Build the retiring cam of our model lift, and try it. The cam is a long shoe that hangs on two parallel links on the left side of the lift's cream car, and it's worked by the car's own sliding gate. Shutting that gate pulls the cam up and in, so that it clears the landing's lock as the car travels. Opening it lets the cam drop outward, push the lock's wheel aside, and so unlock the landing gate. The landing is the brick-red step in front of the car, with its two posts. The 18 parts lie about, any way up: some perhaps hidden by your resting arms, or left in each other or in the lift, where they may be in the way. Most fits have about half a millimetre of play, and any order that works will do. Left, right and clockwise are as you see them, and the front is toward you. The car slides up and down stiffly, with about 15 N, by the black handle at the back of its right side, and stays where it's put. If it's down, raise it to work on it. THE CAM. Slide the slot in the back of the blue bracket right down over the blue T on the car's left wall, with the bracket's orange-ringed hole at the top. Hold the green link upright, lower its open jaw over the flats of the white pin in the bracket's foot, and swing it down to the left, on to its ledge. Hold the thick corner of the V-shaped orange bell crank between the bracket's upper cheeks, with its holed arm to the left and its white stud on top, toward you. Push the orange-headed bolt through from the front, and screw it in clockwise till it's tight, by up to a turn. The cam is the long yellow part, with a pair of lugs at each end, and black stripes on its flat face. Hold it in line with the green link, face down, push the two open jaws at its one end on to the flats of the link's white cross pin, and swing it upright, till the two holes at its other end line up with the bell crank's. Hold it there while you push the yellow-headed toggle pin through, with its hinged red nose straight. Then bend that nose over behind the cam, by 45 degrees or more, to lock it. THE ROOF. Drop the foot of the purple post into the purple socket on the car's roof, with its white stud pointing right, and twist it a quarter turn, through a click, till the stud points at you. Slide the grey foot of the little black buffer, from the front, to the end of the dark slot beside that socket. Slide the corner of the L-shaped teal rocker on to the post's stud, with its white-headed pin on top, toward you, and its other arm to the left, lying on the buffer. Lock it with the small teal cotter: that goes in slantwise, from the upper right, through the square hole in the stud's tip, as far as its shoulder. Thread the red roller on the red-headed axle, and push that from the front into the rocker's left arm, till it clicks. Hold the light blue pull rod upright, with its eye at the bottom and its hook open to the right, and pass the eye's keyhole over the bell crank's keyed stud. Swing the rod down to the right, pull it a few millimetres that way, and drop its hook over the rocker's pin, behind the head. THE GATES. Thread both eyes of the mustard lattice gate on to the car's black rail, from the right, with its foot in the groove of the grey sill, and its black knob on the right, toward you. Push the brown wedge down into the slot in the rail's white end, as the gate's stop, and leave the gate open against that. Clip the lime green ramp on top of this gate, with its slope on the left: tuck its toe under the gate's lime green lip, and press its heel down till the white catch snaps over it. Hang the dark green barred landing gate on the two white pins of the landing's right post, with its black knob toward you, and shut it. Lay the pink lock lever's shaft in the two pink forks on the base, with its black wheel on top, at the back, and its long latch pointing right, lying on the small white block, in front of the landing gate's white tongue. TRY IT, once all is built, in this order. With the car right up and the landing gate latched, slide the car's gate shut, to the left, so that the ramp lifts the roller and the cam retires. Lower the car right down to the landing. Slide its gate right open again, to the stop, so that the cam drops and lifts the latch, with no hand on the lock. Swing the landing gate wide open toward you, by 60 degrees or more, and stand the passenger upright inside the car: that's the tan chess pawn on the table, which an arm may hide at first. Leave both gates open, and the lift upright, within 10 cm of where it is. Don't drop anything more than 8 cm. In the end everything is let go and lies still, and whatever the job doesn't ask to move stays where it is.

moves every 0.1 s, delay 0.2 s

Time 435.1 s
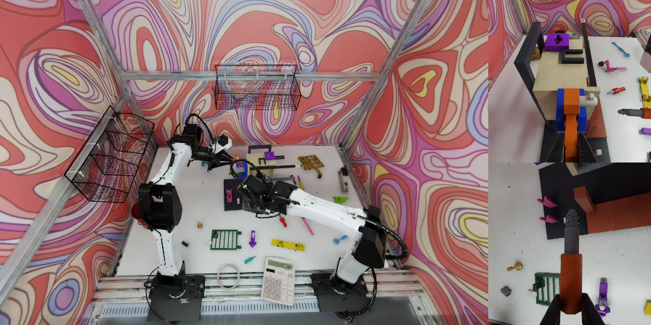C551 R507679348471586541594534495017 L491660384590543506507500400010

R477457516511493516490
R484458516510495513490
R489465514508497511490
R491470510507497509490
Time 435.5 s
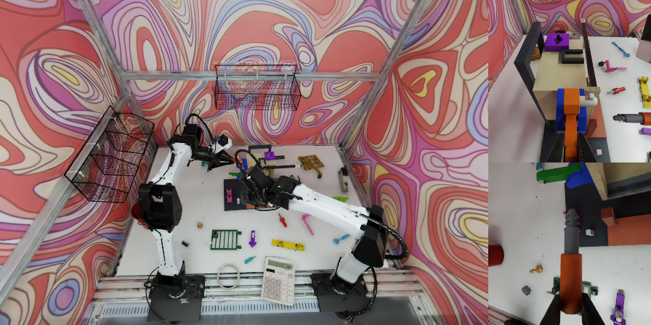C551 R501672351460581543590543502017 L491660384590543506507500400010

R490476505507497508490
R490477504507497507490
R490477504506497507490
R491477504506498507490
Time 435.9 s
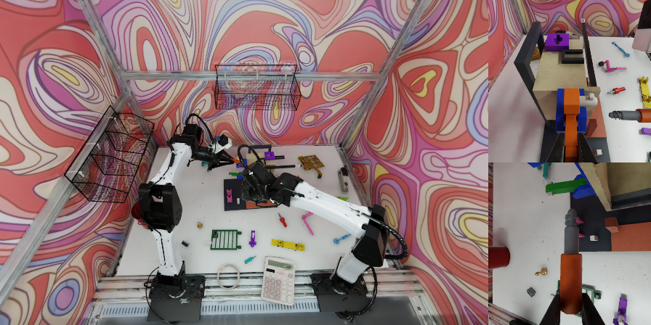C551 R501671352459580544590544503017 L491660384590543506507500400010

R491478504506498507490
R494482503505499506490
R497486501503499504490
R500489500502500503490
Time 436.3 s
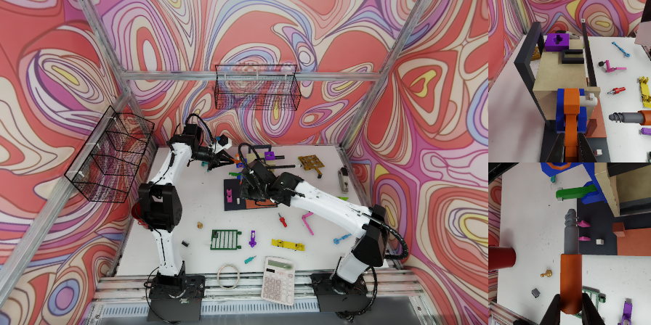C551 R499668353455577546588548506017 L491660384590543506507500400010

R500493499
R501497499
hold
R501502500
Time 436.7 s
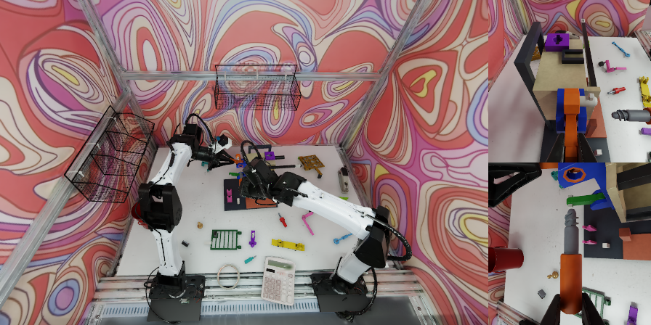C551 R499665354453574547586550507017 L491660384590543506507500400010

R501502500
R501502500
R501502500
R500502500
R500502500
R500502500
R501502500
R503502499499499499490
R504501498499498499490
R503501501
R503501506
R503500510
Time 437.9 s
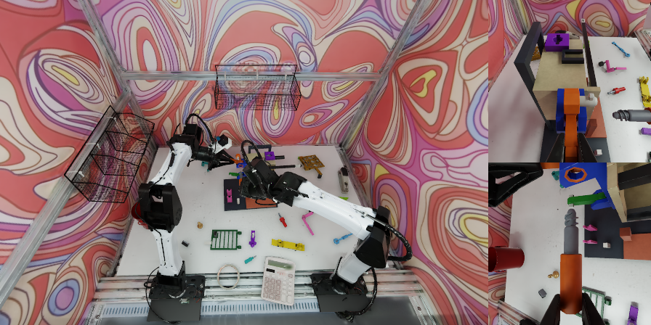C551 R499665353452575547586550508018 L491660384590543506507500400010

R501500511
R499504510
R497509509499497497490
R497513509498497496490
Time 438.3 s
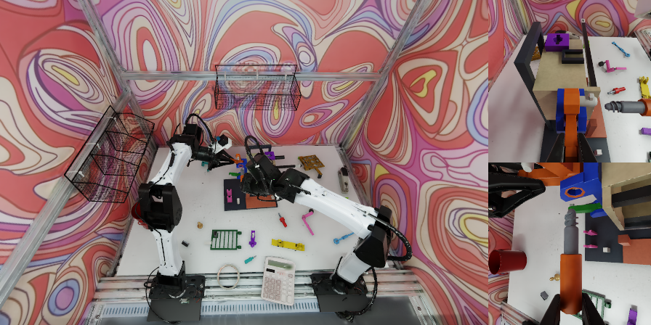C551 R500661357451573548585552508018 L491660384590543506507500400010

R497516510498498496490
R497516508498498496490
R497515504498498496490
R497513503498498497490
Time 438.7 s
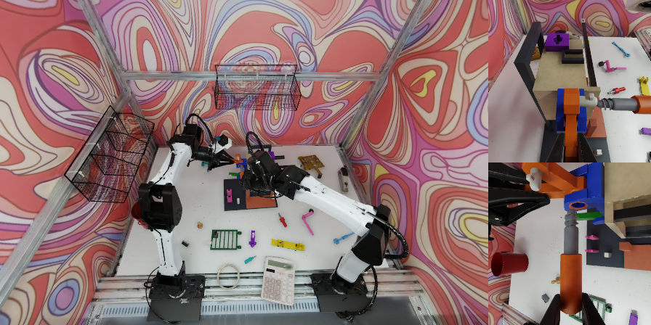C551 R500661359451573548585552508018 L491660384590543506507500400010

R497513502498498497490
R498513502498498497490
R498513502498499497490
R498512502498499497490
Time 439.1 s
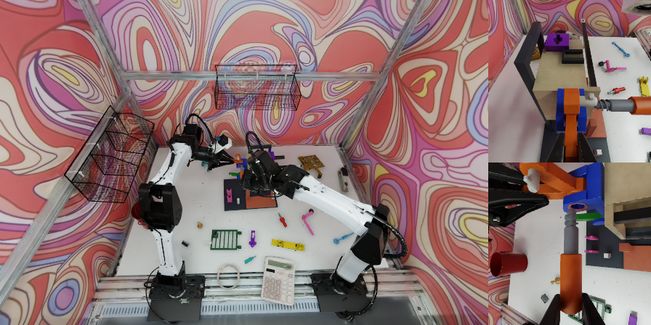C551 R500662359451573547585552509018 L491660384590543506507500400010

R499508501
R500503500
hold
hold
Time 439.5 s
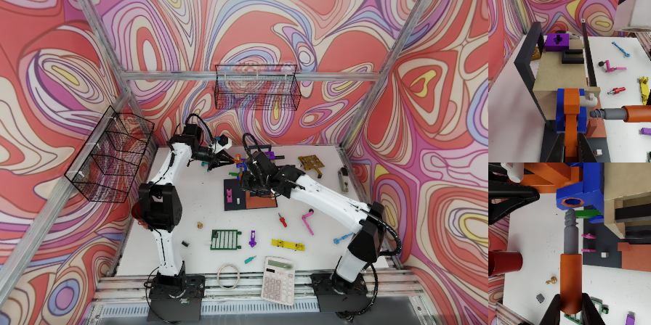C551 R499665360452575545587549509018 L491660384590543506507500400010

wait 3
R500500503501501501490
R500500506502501501490
R500501509503501502490
R499501510504501503490
R499502508503501502490
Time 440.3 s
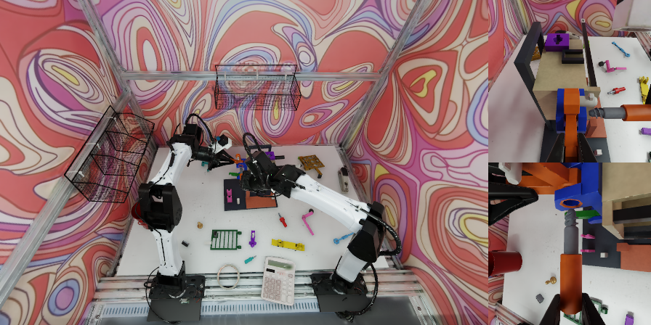C551 R500665361452575546586550509018 L491660384590543506507500400010

R499505504
R499504502
R499504502
R499504502
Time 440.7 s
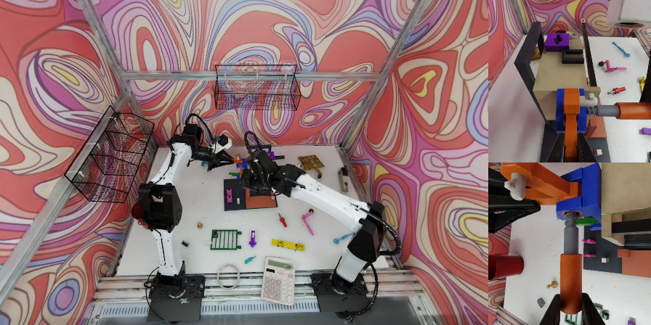C551 R499664362451573548586551509018 L491660384590543506507500400010

R499504502
R500503502
R501502501
hold
hold
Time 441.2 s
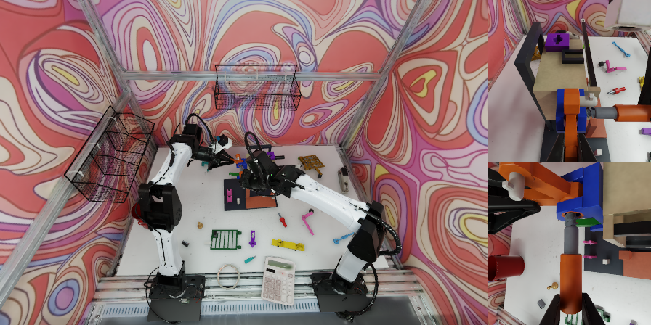C551 R499665363451573548585551510018 L491660384590543506507500400010

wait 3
R500499502499500499490
R499499505498500499490
R498498507497501498490
R497498508496501498490
